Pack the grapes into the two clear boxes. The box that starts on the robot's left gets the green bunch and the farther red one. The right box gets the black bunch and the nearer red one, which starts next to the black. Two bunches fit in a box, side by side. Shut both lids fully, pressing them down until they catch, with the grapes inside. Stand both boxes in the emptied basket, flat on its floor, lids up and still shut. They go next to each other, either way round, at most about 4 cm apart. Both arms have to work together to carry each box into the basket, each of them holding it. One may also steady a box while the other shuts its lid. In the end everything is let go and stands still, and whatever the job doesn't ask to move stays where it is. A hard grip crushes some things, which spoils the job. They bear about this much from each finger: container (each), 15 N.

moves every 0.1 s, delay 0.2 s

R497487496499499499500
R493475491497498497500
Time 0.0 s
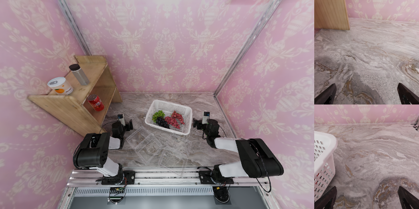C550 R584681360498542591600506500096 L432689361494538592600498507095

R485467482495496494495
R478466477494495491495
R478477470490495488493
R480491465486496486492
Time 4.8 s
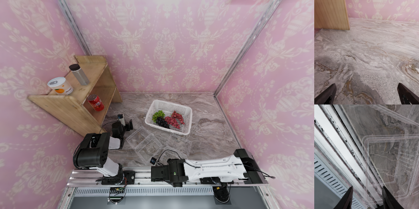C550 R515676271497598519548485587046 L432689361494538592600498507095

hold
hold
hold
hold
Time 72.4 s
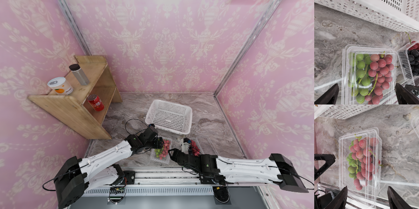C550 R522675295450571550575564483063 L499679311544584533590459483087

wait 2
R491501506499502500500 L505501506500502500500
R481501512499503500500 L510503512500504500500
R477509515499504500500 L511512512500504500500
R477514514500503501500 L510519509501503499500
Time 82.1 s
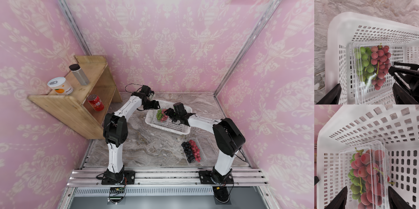C550 R519679373454566559569569477063 L497672376548583528587460470080

R488518488493497498500 L477514507501493509500
R486518488493497498500 L476515506500493509500
R487518487492498497500 L475515505500494509500
R489518486492498497500 L475515505500494509500
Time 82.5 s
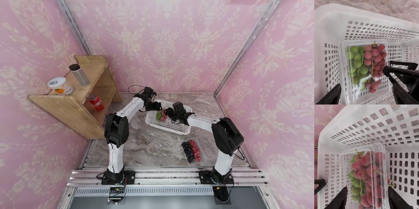C550 R518679374453566559569569478063 L499672376548583529586460470080

R489518487492499497500 L478514504500495509500
R489519487492499498500 L482508505501496507500
R491519487492499498500 L485506504501496506500
R494519486492499498500 L488505502500497504500
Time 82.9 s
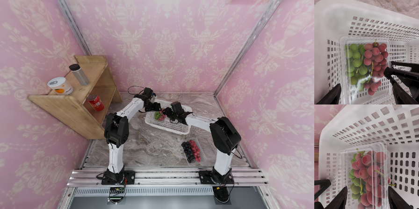C550 R515678375453566559569569479063 L497674376545584529588462472080

R497520485492499497500 L492504501499499503500
R498521484492499497500 L495504500
R498521484492499497500 L498503499
R498521484492499497500 L500503498
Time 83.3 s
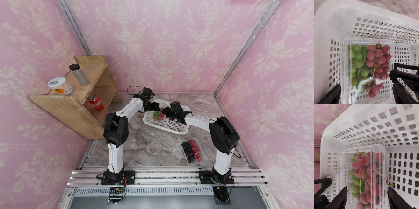C550 R514678375452565559569570479063 L494675378541585532590466474080

R499520485493499497500 L501502498
R502517489494499497500 L501502498
R503512493496500498500 L501501499
R503509495497500499500
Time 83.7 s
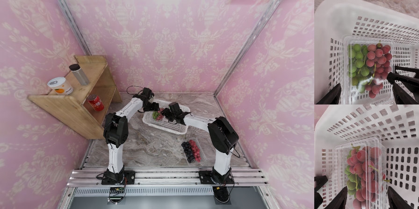C550 R512681373453568556570567476063 L493675377540586531591467474080

R502506496 L502500501
R501503498 L502500502
L502500502
L503501503
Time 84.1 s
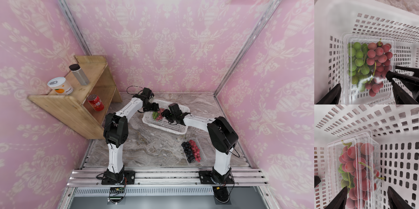C550 R513683371454571554571566474063 L493675376540587530591467474080

L503501502
R500498500500499500516 L496498504
R500496500500499500516 L489495506
R507492498500499500510 L484481507
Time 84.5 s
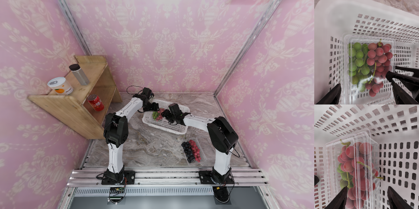C550 R513683371454571554571566474066 L493675377540587530591467474080

R512487497 L481470506
R513485496 L485471502
R511467498 L492483496
R507450500504500501500 L499498491497502500500
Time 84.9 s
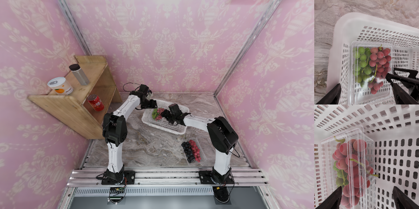C550 R514685370454572551571564473079 L487667382540585534591467474080

R503451502505499501500 L503504490496502500500
R506442501505498502500 L509501485497501499495
R511441497504497501500 L514499479497499499495
R517438493503496500500 L516497473497498498494
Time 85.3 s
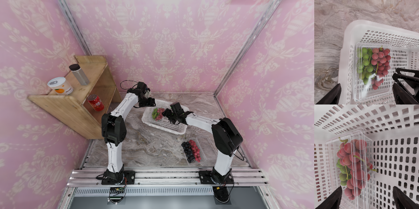C550 R516678369455573551572564472079 L485666381539586533591468475079

R525445487502494500500 L523491466498497497492
R532457480501491499500 L526481464501495496492
R538470474499489498500 L527477464503493496492
R530481476499491498500 L521479474503494496492
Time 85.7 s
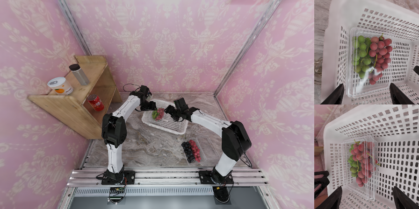C550 R521667367453573549573564474079 L489670373538589526592467478070

R529488473498490498500 L520485475503493496492
R529489471498488498500 L520490473502492496492
R536488468498487499500 L521493466500492497492
R529485475500490499500 L521488473501494496492
